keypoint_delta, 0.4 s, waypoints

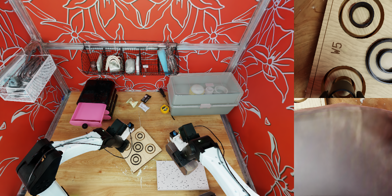R 165 757 278, -12 97 19, 85 0 53, 65. L -130 824 377, 25 92 31, 78 0 -63, 30. Camera 877, 0 75 66, 100 1 0

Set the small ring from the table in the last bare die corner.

R500499501534500521465500478 L502503500496501503504500496
